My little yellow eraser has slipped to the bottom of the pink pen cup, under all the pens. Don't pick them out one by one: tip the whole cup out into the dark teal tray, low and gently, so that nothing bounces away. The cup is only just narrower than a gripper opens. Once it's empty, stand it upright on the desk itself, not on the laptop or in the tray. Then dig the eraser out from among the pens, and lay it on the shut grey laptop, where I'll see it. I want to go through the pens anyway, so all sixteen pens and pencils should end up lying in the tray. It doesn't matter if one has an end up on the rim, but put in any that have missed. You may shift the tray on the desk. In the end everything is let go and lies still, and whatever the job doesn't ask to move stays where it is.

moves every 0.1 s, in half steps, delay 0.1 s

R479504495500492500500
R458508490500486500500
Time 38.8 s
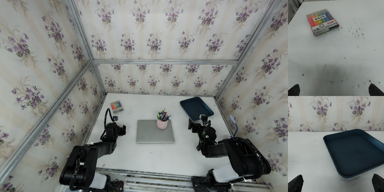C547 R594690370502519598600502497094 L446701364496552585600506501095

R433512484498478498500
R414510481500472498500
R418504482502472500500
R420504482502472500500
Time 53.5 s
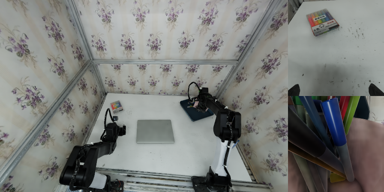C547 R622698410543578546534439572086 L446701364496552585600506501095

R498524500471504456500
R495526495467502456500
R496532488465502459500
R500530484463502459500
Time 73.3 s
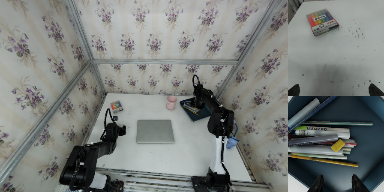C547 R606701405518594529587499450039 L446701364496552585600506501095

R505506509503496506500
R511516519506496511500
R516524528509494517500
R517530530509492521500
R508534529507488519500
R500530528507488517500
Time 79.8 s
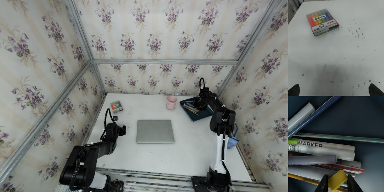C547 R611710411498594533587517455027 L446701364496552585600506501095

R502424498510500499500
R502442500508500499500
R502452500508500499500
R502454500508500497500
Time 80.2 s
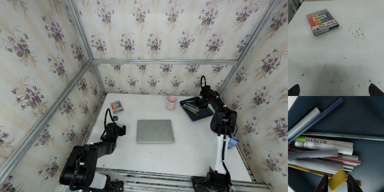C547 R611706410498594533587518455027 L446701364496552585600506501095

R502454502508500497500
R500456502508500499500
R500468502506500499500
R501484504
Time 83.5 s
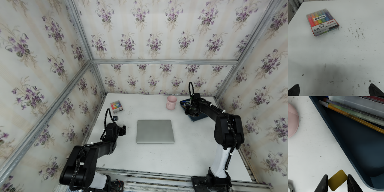C547 R582704389492591540597516480027 L446701364496552585600506501095

R446476478515484494500
R447480474515484494500
R437486457513482494500
R447482470511486494500
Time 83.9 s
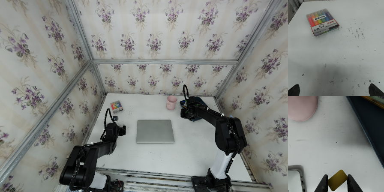C547 R573704383490590542598515490027 L446701364496552585600506501095

R447480472514486496500
R447480472516486496500
R437486457513484494500
R447484470512488496500
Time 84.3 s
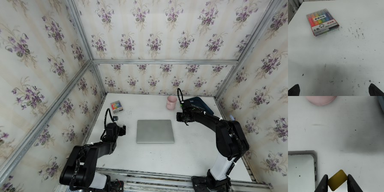C547 R563704377488589544599513500027 L446701364496552585600506501095

R447484472514488496500
R449484469514490496500
R439488457514488496500
R449484469512490498500
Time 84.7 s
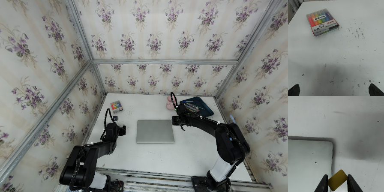C547 R553704370486588546599510511027 L446701364496552585600506501095

R449484469512490500500
R449486469512490498500
R439488459512488498500
R449486467510492499500
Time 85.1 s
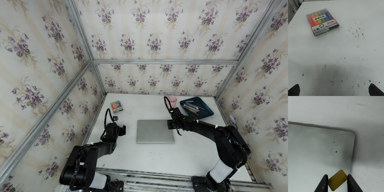C547 R544704364483587547598508520027 L446701364496552585600506501095

R453490469512492498500
R457494472512494498500
R459498472512494498500
R464506477510496500500
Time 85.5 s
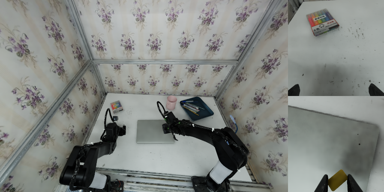C547 R535705358481586548596506528027 L446701364496552585600506501095

R478514489508500501500
R489520496508502501500
R494516499506504501500
R496522501
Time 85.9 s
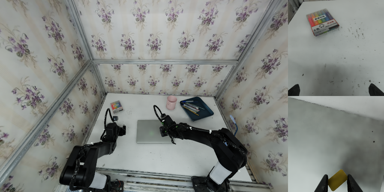C547 R532707356479584550595506531027 L446701364496552585600506501095

R498522502
R500524502
R502526500
R502526500
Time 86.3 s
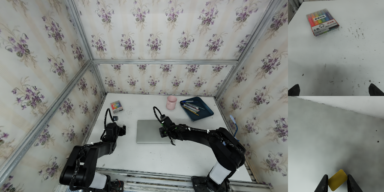C547 R532709357479584550595506530027 L446701364496552585600506501095

R502526500
R502520500
R502514500
R502508500
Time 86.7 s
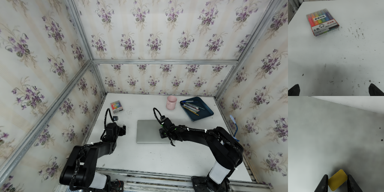C547 R532712357479584550595506530027 L446701364496552585600506501095

R502506500
R502508498
R502506498
R502504498
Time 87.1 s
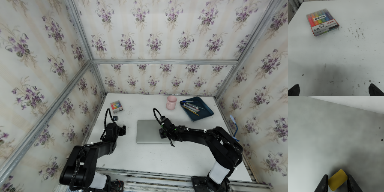C547 R532712357480583551595505529027 L446701364496552585600506501095

hold
hold
hold
R500498500500498500520
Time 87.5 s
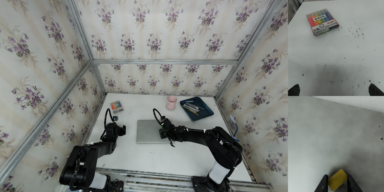C547 R532713357480584551596505529027 L446701364496552585600506501095

R500498500500498500520
R500500500500498500512
hold
hold
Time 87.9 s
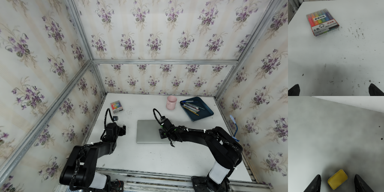C547 R532713356480584551596505529046 L446701364496552585600506501095

hold
R500476498
R502452498
R513424482
R522394470
R529392461
R532408457
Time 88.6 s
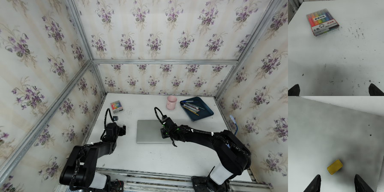C547 R535701353479583552596506529046 L446701364496552585600506501095

R523450464
R515480476495500495500
R508494485495500495500
R505494493
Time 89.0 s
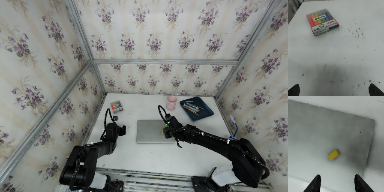C547 R538696349479583551595505530046 L446701364496552585600506501095

R504490497
R502488500
R500488500
R498486502
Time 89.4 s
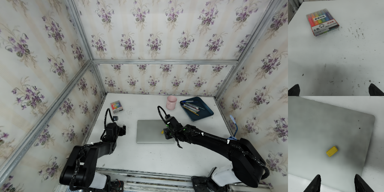C547 R539697348481584550595504529046 L446701364496552585600506501095

R497486505
R497488505
R498490502
R498496500
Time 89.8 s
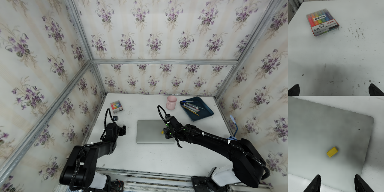C547 R538695349480584551595504529046 L446701364496552585600506501095

R500498500
hold
hold
hold
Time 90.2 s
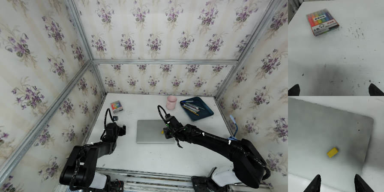C547 R538695349480584551595505529046 L446701364496552585600506501095

hold
hold
hold
hold
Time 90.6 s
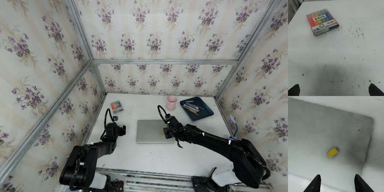C547 R538695349480584551596505529046 L446701364496552585600506501095

hold
hold
hold
hold
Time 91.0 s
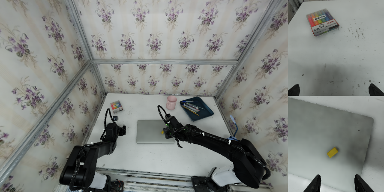C547 R538695349480584551596505529046 L446701364496552585600506501095

hold
hold
hold
hold
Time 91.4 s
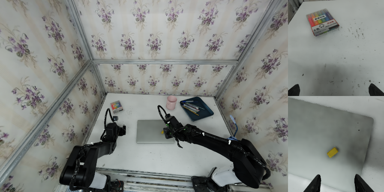C547 R538695349480584551596505529046 L446701364496552585600506501095

done
